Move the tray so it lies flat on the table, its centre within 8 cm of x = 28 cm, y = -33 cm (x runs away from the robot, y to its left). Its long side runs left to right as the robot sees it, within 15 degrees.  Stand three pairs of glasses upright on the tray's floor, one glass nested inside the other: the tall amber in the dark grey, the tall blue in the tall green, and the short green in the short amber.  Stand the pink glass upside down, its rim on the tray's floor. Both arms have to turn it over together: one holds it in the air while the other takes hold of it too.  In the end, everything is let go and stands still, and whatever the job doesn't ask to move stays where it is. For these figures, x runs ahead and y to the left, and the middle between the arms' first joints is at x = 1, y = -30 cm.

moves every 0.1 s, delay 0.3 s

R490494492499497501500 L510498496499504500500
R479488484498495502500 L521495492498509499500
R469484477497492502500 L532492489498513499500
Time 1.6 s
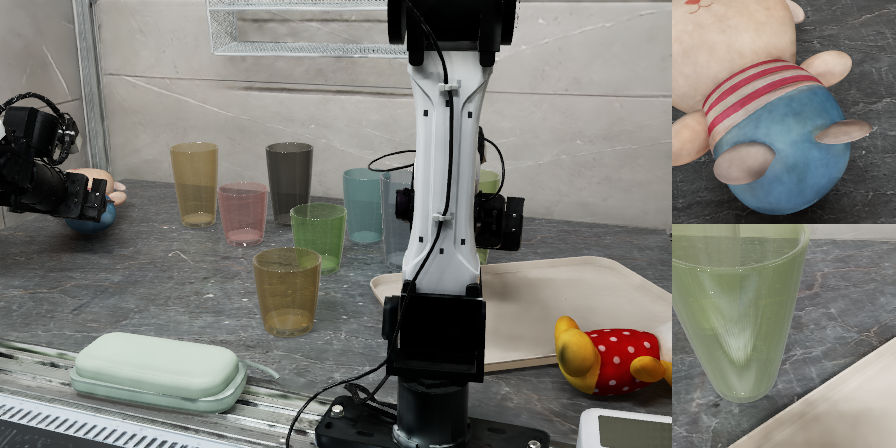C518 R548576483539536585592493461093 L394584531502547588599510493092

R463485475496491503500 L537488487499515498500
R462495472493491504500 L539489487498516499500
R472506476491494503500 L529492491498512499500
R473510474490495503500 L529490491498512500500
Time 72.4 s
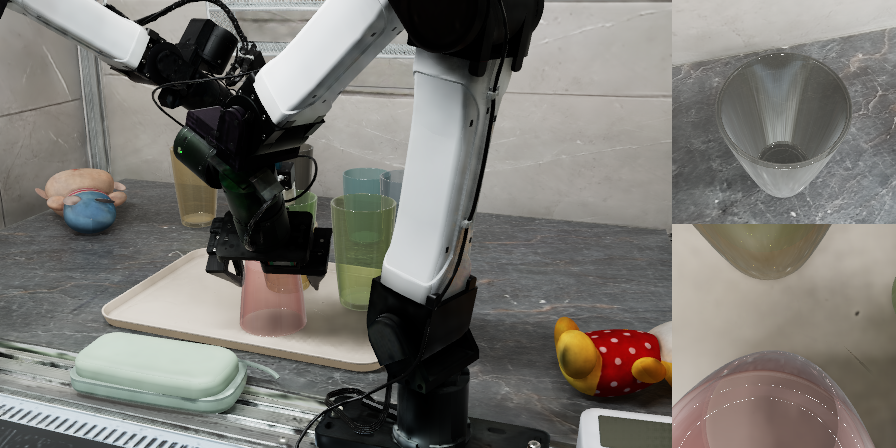C518 R482585453509583555599498487091 L469560542545556569584500446091

R502478485501503500500
R502482485
R499480486
R498479489502502503500
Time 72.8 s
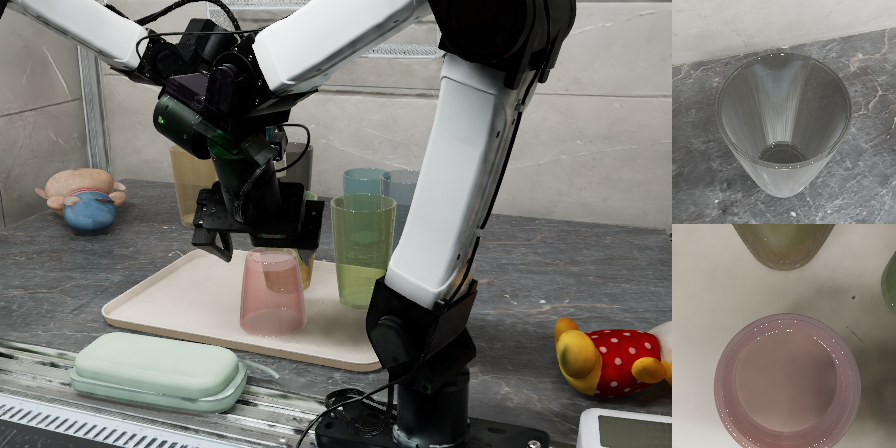C518 R480575448507583556599499488091 L469560542545556569584500446091

R498481491502502503500
R498483492502502503500
R498483493502502503500
R497483494503502503500
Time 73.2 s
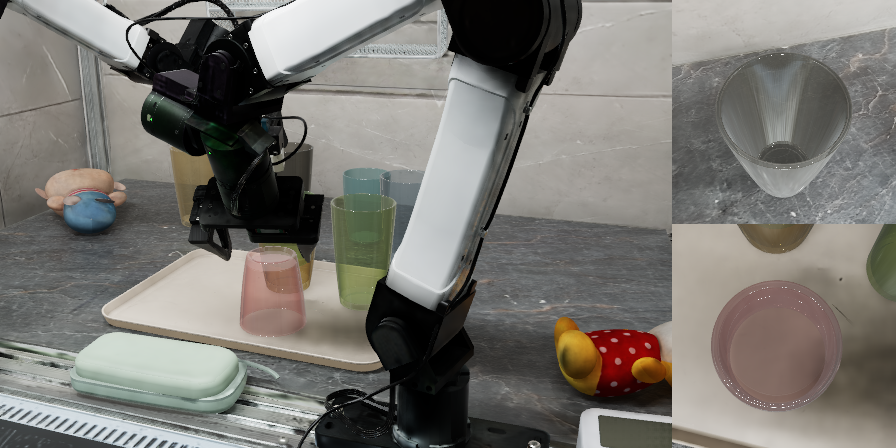C518 R480572443509583555599497488091 L469560542545556569584500446091

R497483494503502503500
R497485495503502503500
R498487498502502503500
R499488500503501503500
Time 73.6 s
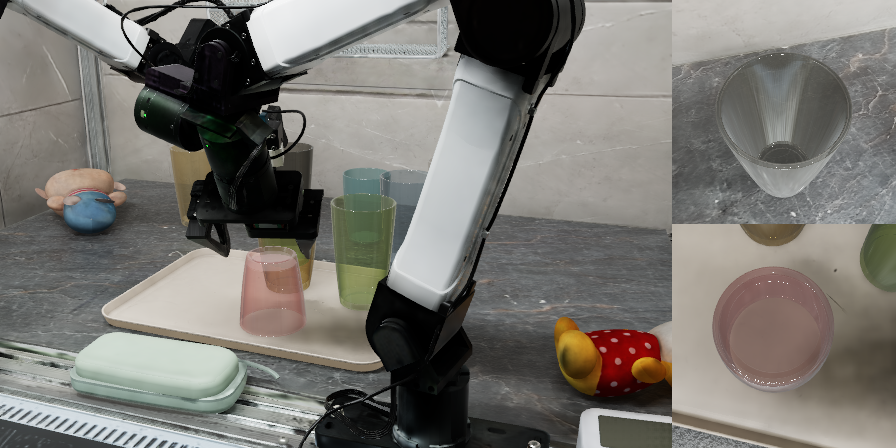C518 R480570441510583555599497487091 L469560542545556569584500446091

R498488501503501504500
R497489501503501504500
R497489501503501503500
R497491501502501503500
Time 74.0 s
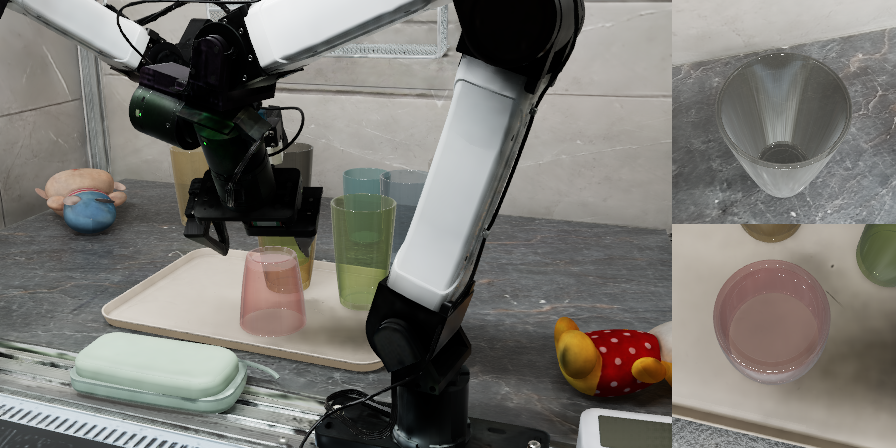C518 R480570439510583555599497487091 L469560542545556569584500446091

R498494501
R500497500
hold
hold
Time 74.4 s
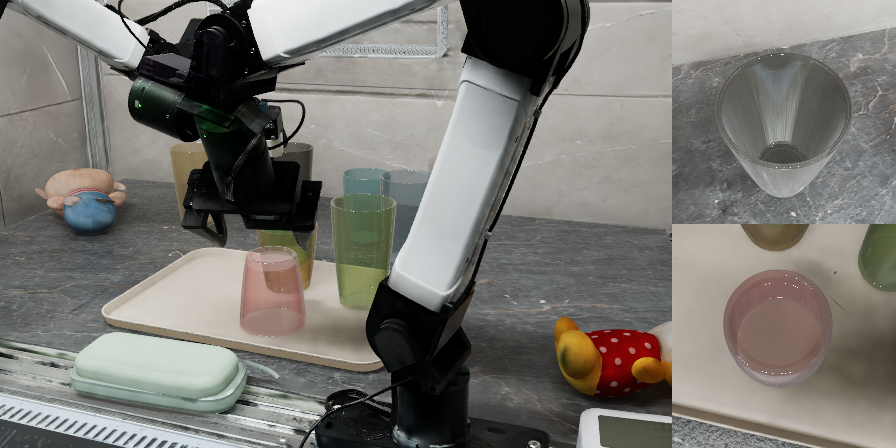C518 R480567440508582556599500486091 L469560542545556569584500446091

hold
hold
R507495507501500500500 L505503508
R514490514502500499500 L511507516
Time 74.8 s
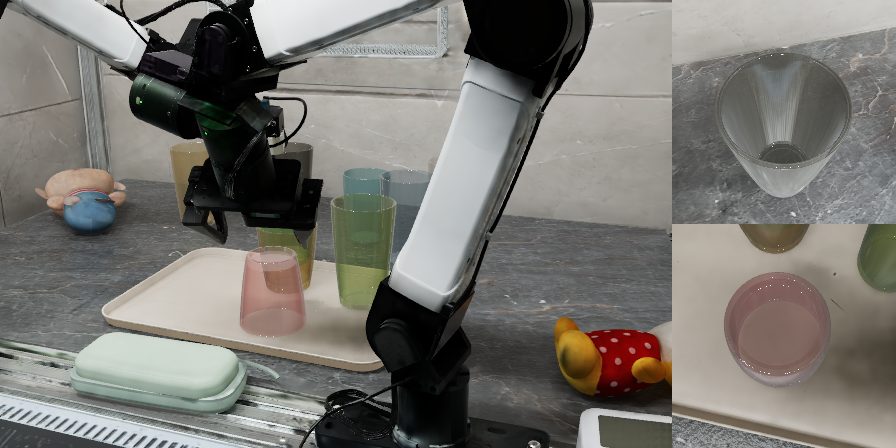C518 R480567440508582556599500485091 L469560542545556569584500446091

R524486523504500499500 L514512522
R529486529505499499500 L512515523
R528487529505498499500 L509514522
R526492529504496498500 L510512521
R525498529502495497500 L511512521
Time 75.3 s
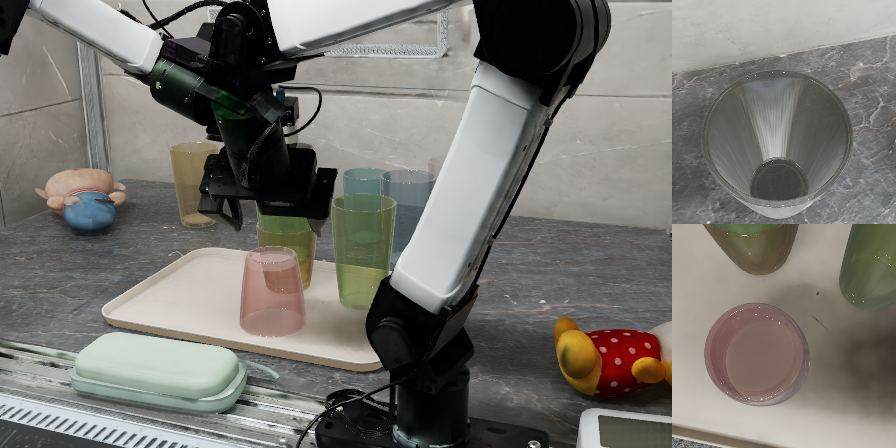C518 R485563444510581559598501483091 L473562547545556570584500446091

R524500529502494497500 L511513521
R522499530503493498500 L509513518
R520498532504493499500 L507511516
R519498533504493499500 L506509514
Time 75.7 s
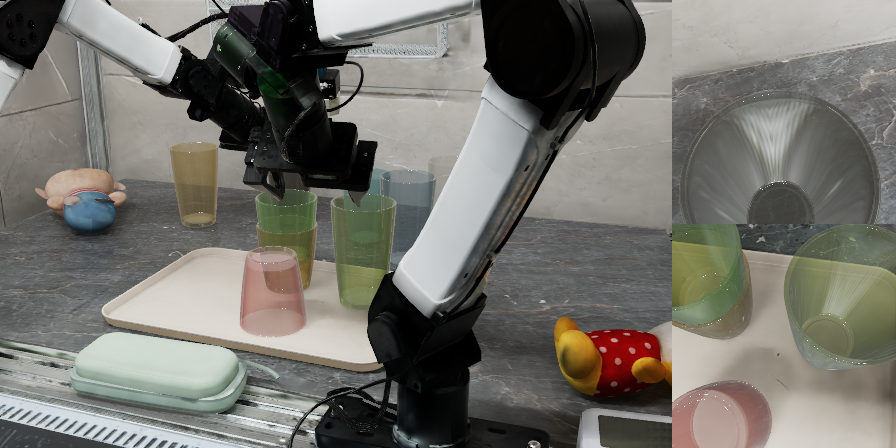C518 R497558454513577563598501479091 L477567553544557570584500446091

R518498535505493500500 L505506511
R518500537505492500500 L503506509
R517501538505492500500 L502506508
R516503540506492500500 L501504507
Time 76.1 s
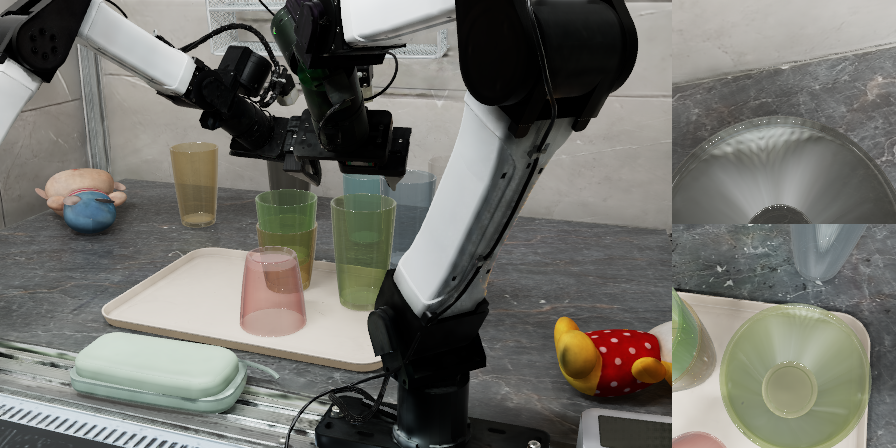C518 R507555462516574566597499477091 L480571558544556570584500446091

R514503541507493500500 L500504506
R513502540507493500500 L499504504
R507501532506493501500 L499504503
R503502529506493501500 L498504503
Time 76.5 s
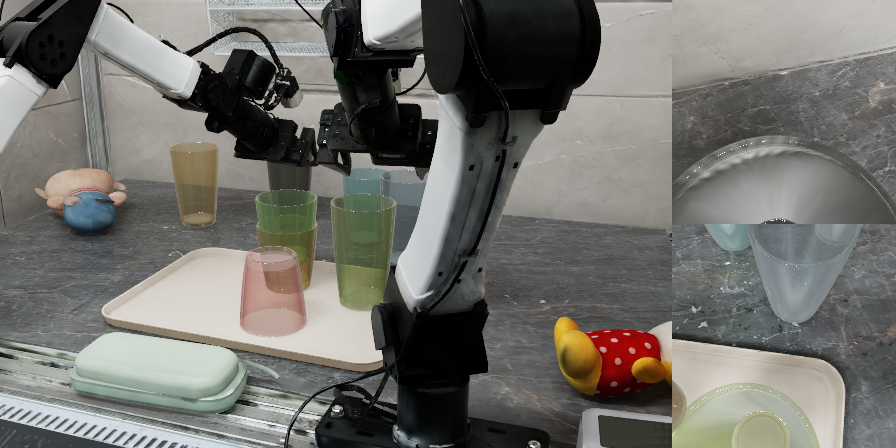C518 R516555472517571568597499477091 L482572560545556570584500446091

R501501528507494501500 L498503503
R501503528507495501500 L498503503
R502503525506496501500 L498502502
R501502522506496501500 L499502501
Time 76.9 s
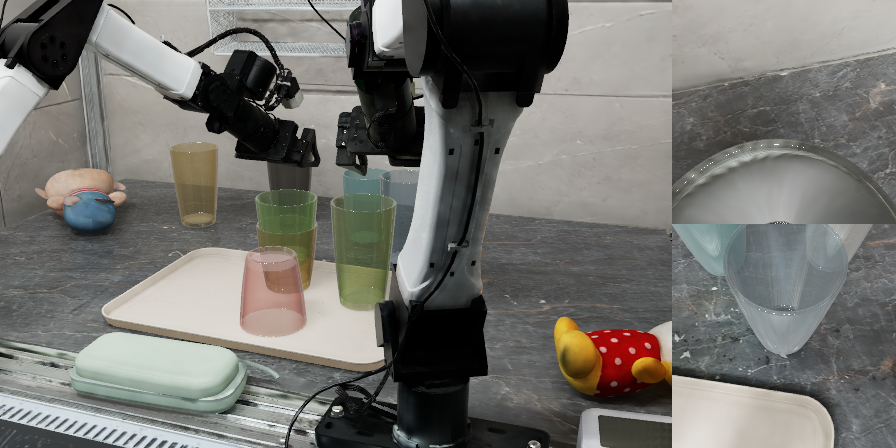C518 R521557479516569570598498479091 L482572560545556570584500446091

R501502519506496502500
R501502518505497502500
R501503517505497502500
R500505516504497501500
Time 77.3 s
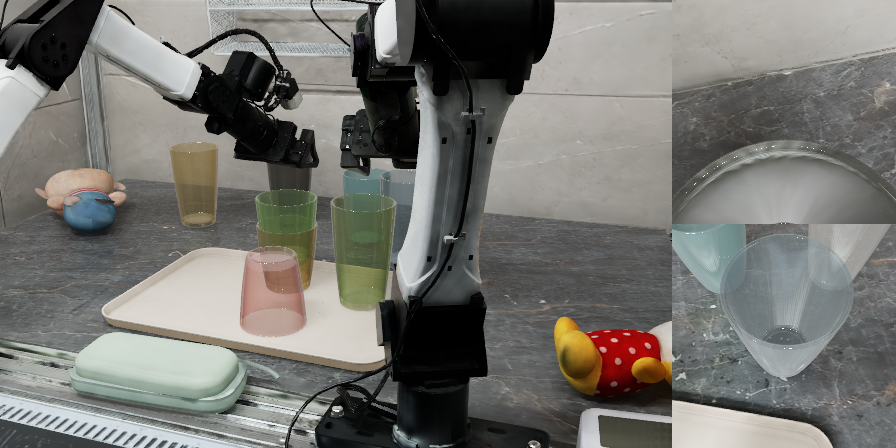C518 R522558484516567572598498480091 L481573561545556570584500446091

R500504515504497501500
R499503512503497501500
R499502510503497501500
R499501508503497502500
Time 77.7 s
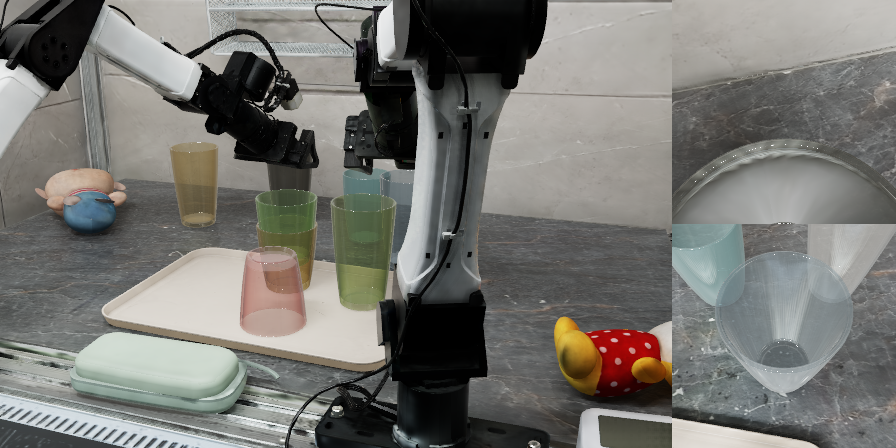C518 R523559487516566574598498480091 L482573561545556570584500446091

R499501508503497502500
R499502508503497502500
R498502507502497501500
R498503506502497501500
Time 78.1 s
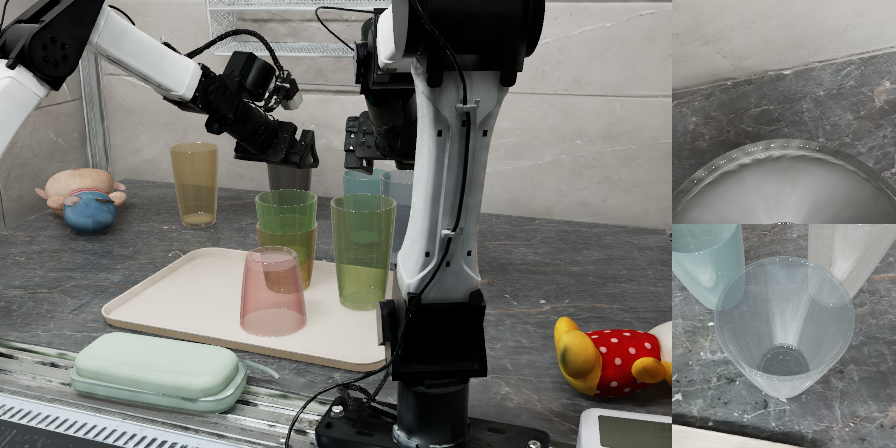C518 R524559488516565574598498480091 L482573561545556570584500446091

R498503503
R499503501
R500503499
R500503499
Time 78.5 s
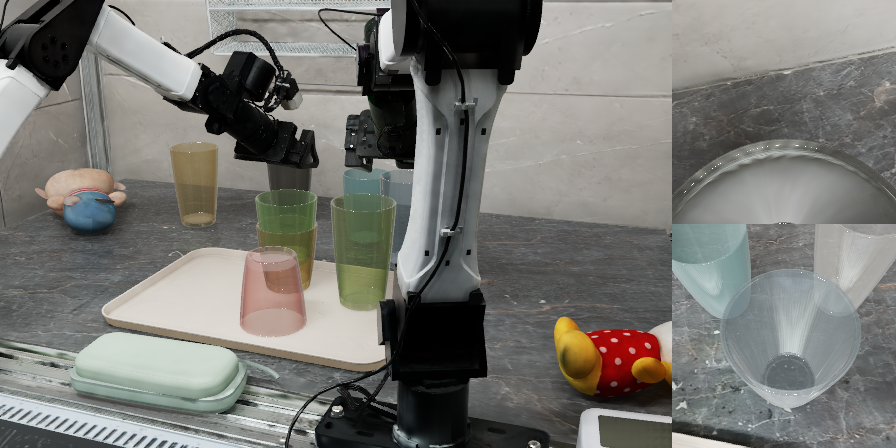C518 R523558490514564576598500482091 L482573561545556570584500446091

R500502499
hold
hold
hold
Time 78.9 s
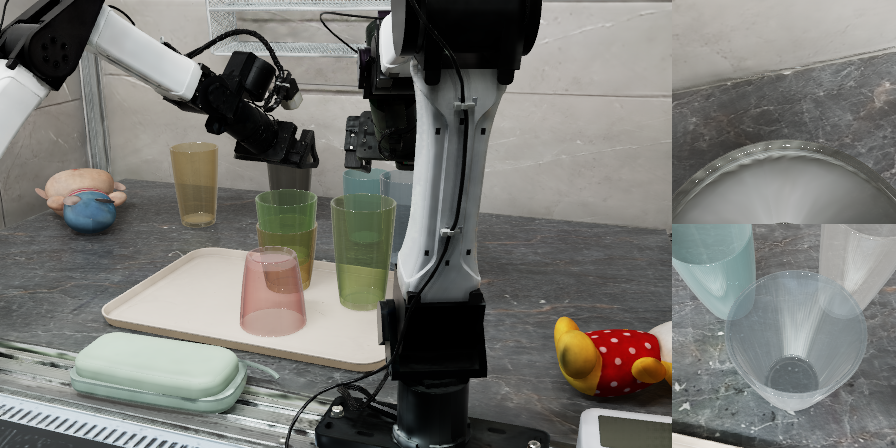C518 R523559490513563576599500483091 L482573561545556570584500446091

R503504508 L500500499501500500460
R505508517 L500500499501500500460
R507513527 L500500499500500500460
R507511535 L500501499500500500460
R505506540505499500500 L499488497500500500460
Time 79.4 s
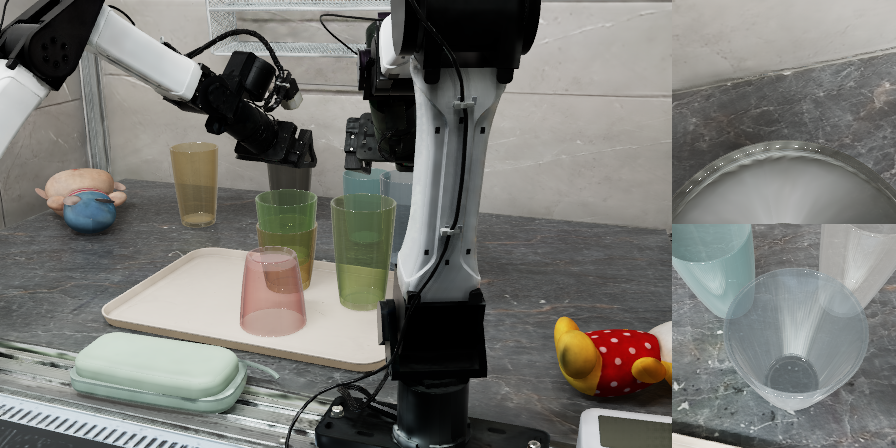C518 R523561491513564575598500483091 L482573561545556570584500446082

R504505542507499500500 L498476496500501500490
R503500536507499500500 L494472482500504500490
R502497529506499500500 L489469469500507500490
R502492525506499500500 L485465457501509500490
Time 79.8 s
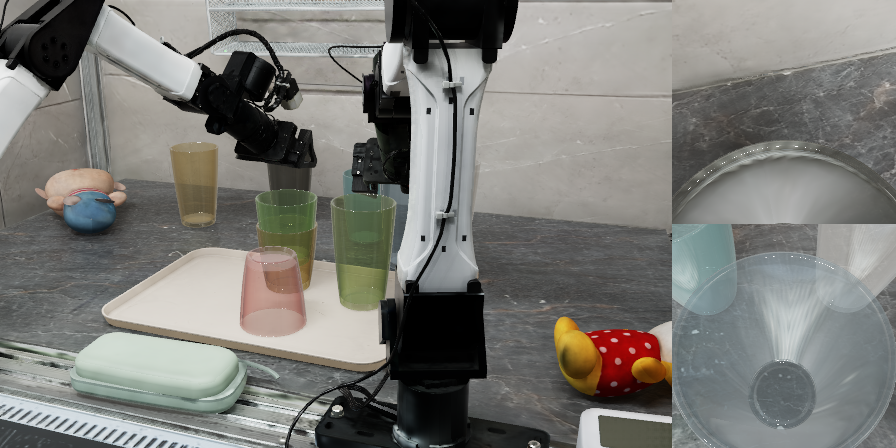C518 R526571499514568572598499482091 L482573561545556570584500446082

R501490521506499500500 L485463455502510499490
R501492518505499500500 L490462455504510497490
R501494515504499500500 L493463454504511496490
R501493514504500501500 L493465454504510496490
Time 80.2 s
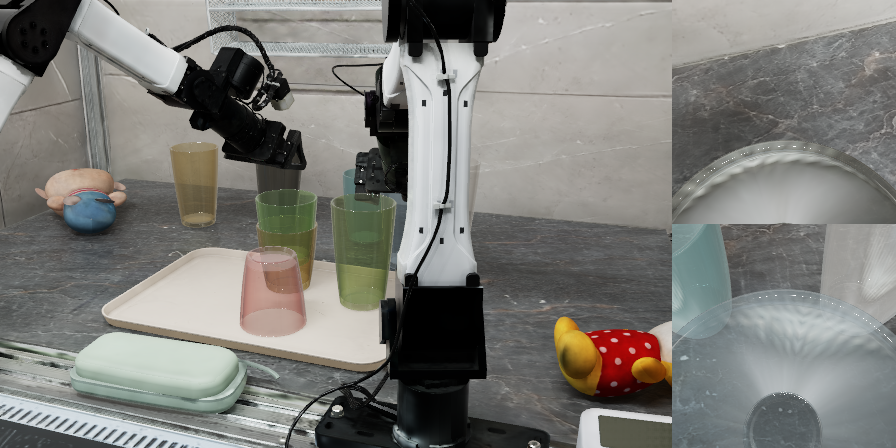C518 R527575505515567573598499482091 L476572553546560566582501442082

R501491512504500501500 L493466455504510495490
R500490511504500501500 L492466455505510495490
R500490510504500500500 L492468455505510495490
R500490510503500500500 L491470455505510495490
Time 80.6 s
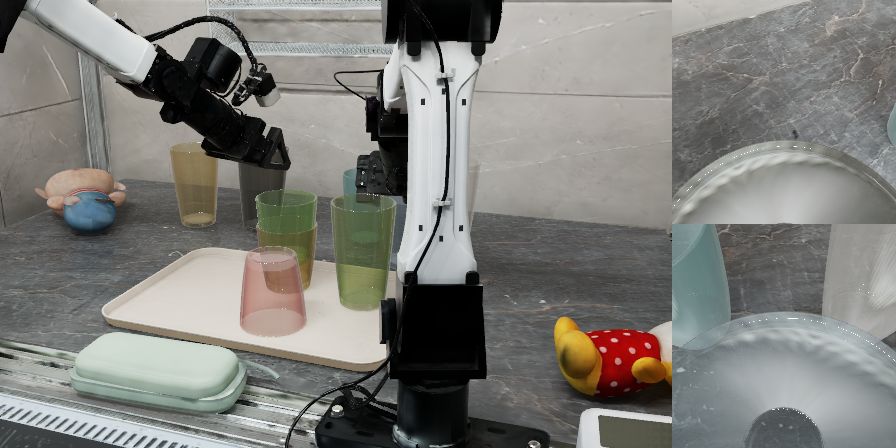C518 R528576508514566574598499482091 L472568538551561561576501435082

R500490509503500500500 L491472455504510495490
R500490508503500501500 L495475469504507496490
R499491507 L495477469504507496490
R499491507 L493481465503507497490
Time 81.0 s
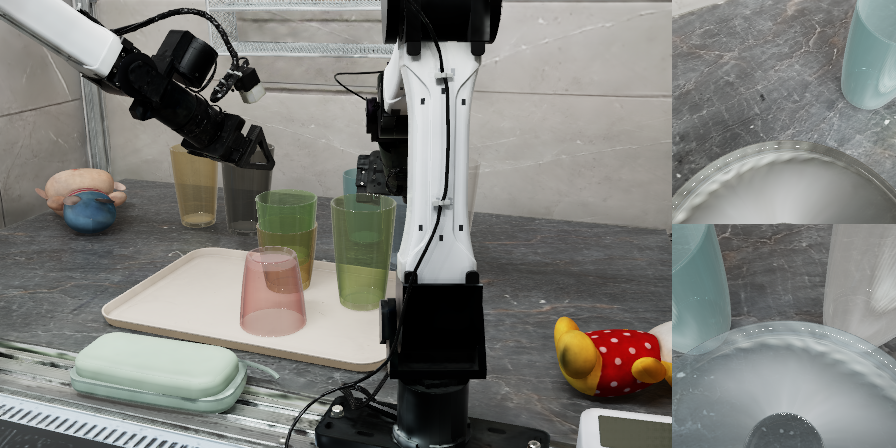C518 R528576508514565574598499482091 L467565524557560556570501429082

R500492506 L488485455502509497490
R500496504 L493482467502507497490
L492484467502507497490
L490489464501507498490
